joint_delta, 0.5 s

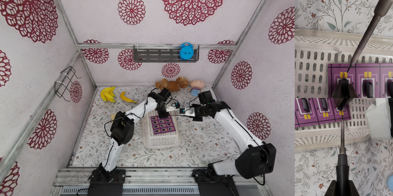R joints 11 81 71 -55 -15 -76, 320 -195 183, 37 32 -87, 92 -4 38, 15. L joints -41 125 114 -60 15 36, 347 -59 126, 7 -41 -91, -99 -16 0, 10. Camera -126 81 886, 64 -1 -77, -1 -100 1

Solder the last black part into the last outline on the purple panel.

R500500500501500501485 L501488492501498496496
